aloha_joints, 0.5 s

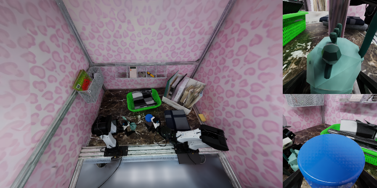R joints 70 78 18 50 30 5, 201 3 151, 76 63 -16, 64 -77 1, 89. L joints 6 102 11 29 78 60, 195 159 30, 20 -96 -18, -98 -21 5, 89. Camera -108 66 898, 64 0 -77, -3 -100 -2
[0.111, 1.782, 0.183, 0.502, 1.365, 1.048, 0.97, 1.219, 1.366, 0.316, 0.864, 0.519, 0.079, 0.96]

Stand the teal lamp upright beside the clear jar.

[0.201, 1.672, 0.267, 0.033, 1.357, 1.391, 0.97, 1.270, 1.274, 0.260, 0.811, 0.568, 0.088, 0.96]
